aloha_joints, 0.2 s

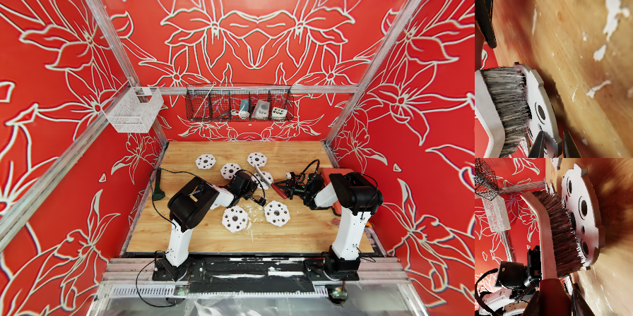R joints 2 121 37 61 -70 77, 354 -136 68, 29 95 -13, -18 -8 -98, 30. L joints -39 119 56 27 7 95, 378 -30 28, 55 -60 -59, -40 43 -81, 14. Camera -60 64 791, 64 1 -76, 0 -100 -1
[-0.688, 2.075, 0.974, 0.469, 0.122, 1.665, 0.16, 0.036, 2.117, 0.639, 1.063, -1.222, 1.340, 0.32]

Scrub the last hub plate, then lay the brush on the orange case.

[-0.687, 2.073, 0.983, 0.455, 0.123, 1.663, 0.11, 0.078, 2.160, 0.707, 1.071, -1.131, 1.416, 0.00]
